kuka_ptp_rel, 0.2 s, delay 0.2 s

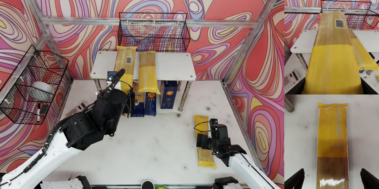R joints 7 54 23 -24 9 12, 247 -298 73, 59 -8 -80, -13 -99 0, 93. L joints -53 68 86 -42 -44 -19, 281 126 423, 94 -10 -31, -10 -99 3, 76. Camera -115 51 891, 63 -1 -78, 0 -100 1

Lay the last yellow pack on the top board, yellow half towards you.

R: GRIP(93.3)
L: PTP_REL {A1 0.10, A2 -0.14, A3 -0.14, A4 0.26, A5 0.16, A6 0.44}
L: GRIP(56.9)
